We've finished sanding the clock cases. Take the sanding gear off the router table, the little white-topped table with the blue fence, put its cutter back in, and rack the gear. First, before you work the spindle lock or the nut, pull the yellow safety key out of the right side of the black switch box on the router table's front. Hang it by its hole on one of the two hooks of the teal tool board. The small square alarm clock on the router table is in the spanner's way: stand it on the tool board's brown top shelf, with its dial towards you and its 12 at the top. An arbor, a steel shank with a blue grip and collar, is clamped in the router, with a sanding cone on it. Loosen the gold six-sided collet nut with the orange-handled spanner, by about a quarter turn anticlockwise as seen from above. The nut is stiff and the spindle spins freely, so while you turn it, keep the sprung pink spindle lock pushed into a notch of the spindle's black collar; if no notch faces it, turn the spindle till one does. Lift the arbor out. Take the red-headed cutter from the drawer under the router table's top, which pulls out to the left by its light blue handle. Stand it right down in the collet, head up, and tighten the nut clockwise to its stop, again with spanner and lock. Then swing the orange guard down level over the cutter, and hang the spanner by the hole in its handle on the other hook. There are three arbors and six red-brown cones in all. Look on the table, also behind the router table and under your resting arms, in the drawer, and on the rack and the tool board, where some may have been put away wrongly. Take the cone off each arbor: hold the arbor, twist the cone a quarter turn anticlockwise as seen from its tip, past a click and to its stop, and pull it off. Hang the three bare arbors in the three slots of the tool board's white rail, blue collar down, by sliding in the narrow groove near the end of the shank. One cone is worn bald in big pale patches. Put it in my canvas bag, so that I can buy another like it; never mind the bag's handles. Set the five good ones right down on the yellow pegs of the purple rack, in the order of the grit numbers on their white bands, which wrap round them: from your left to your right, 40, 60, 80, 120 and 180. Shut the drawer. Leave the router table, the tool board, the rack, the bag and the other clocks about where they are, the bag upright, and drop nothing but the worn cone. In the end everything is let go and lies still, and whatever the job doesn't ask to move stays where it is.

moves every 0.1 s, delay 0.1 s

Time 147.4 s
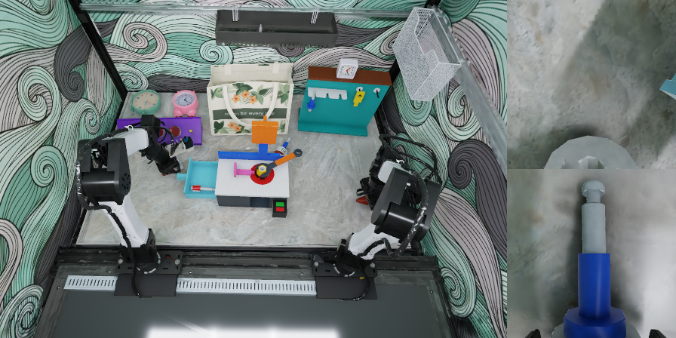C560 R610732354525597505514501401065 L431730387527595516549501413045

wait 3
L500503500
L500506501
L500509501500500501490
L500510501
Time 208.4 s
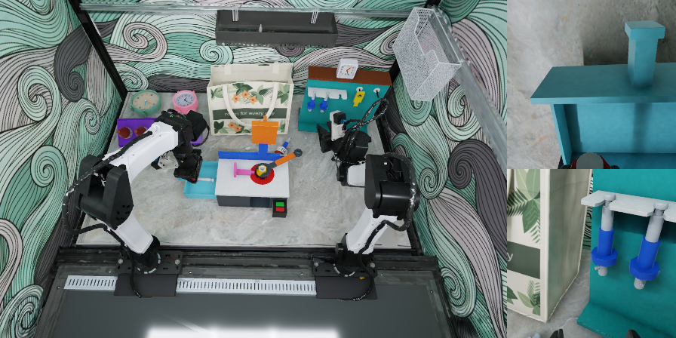C560 R564697411463516592593496538041 L455706361507600495513504599025

R469503447490481494505 L523463515537539488490
R470504447491481494506 L531461519544544491490
R471505447492482494500 L536459521549547494490
R472506447493482494505 L543457522553548497490
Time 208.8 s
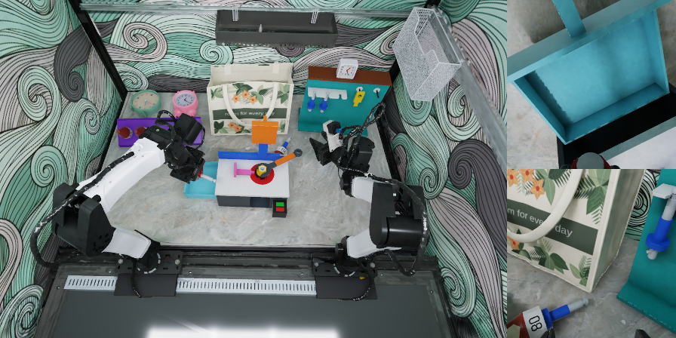C560 R556695395450524583585493553050 L460698361520596522546471584025

R472506446494481494500 L548453524556547498490
R472508445495481493500 L552449525559545500490
R472508444496481493500 L554444524561542500490
R473508443498480494500 L556439522564538501490
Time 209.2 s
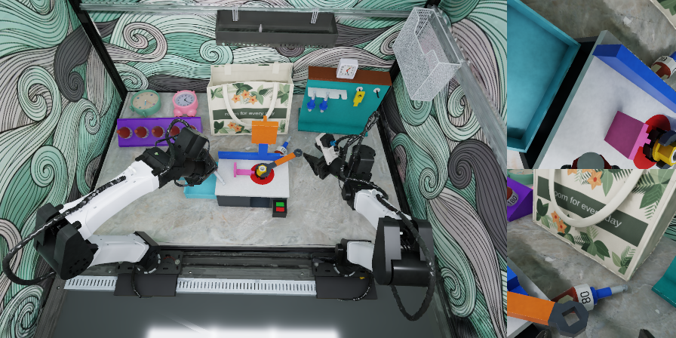C560 R549694380439529574574488566053 L473692363538580547576444534025

R474508444498480494500 L557434520566534501490
R476506449499482495500 L556435519566529502490
R478504453500483496500 L555436518565524502490
R482502461500485497500 L550439516563517502490
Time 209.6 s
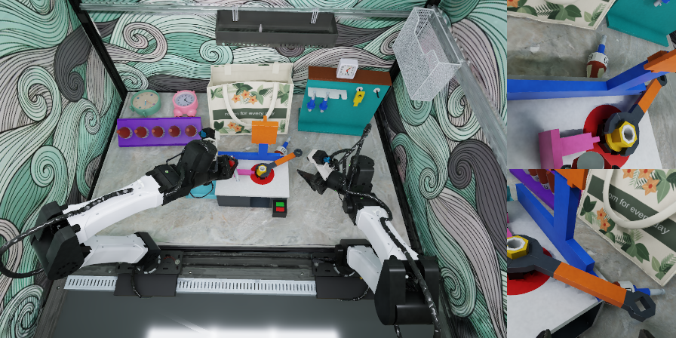C560 R542693365429531563561481577053 L489685365555555563582448474025

R486502467500487498500 L546440512561513501490
R488500475500490499500 L539444508557508500490
R491498480500492500500 L534445506554505499490
R494500485499495501500 L524458504544503497490
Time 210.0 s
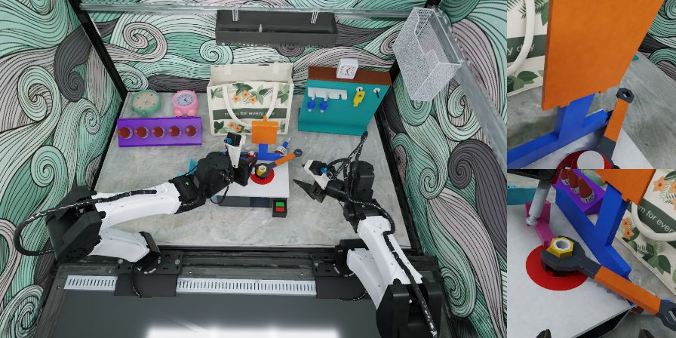C560 R538691358423530557552476582053 L504682367564530571577478440025

R496501489498496501500 L516470503534501496490
R497502492498497501500 L508482502523500494490
R497502493498497500500 L505489501515501493490
R497502493498498500500 L503483501511501492490
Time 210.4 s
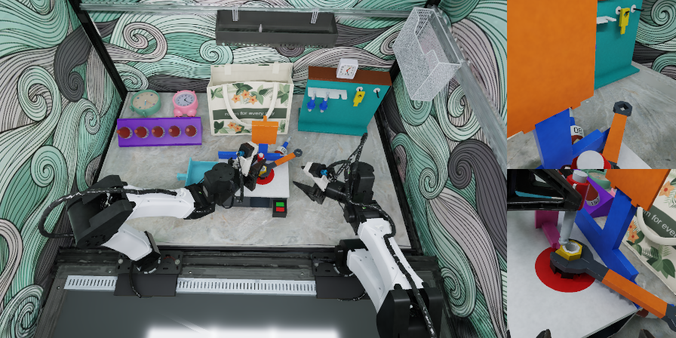C560 R537691356422530556550476583053 L509685368565516574575498434025

R497501493 L501483500508501494490
R498501495 L501483500506501495490
R500500497 L501483500506501496490
L501484500506501496490
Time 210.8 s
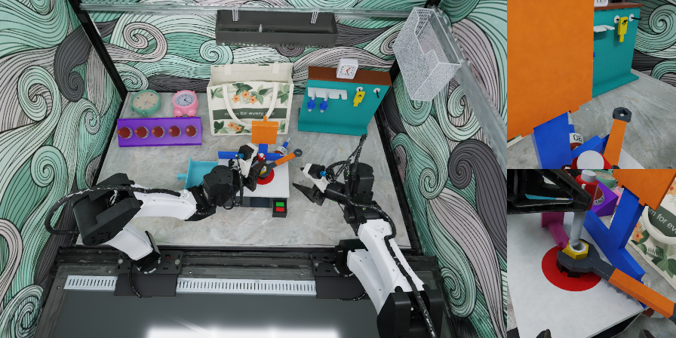C560 R537691355422531554549477584053 L509685368566512574575499434025

L501484500506501496490
L501484500505501495490
L501486500504501496490
L501489500503500497490
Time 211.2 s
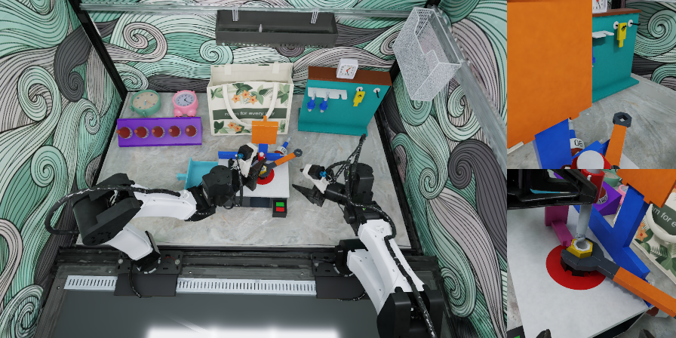C560 R537692354421531553548478585053 L509683368566508575575500434025

L501493500
L500496500
L500497500
hold
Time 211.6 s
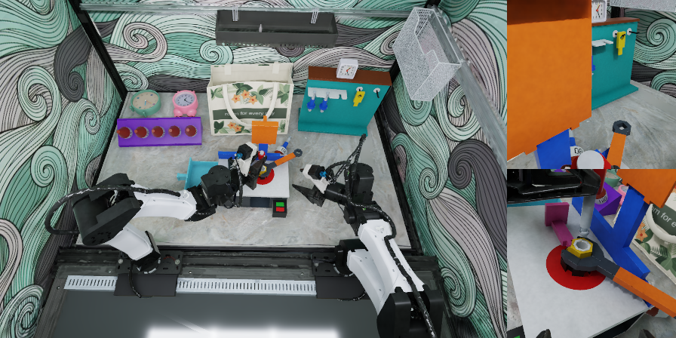C560 R537692354421531553548478585053 L510681368566506575575500434025

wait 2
L500503500498500500490
L500506500497500501490
L500506500497500501490
L500507500497500502490
L500506500
L500505500
L500504500
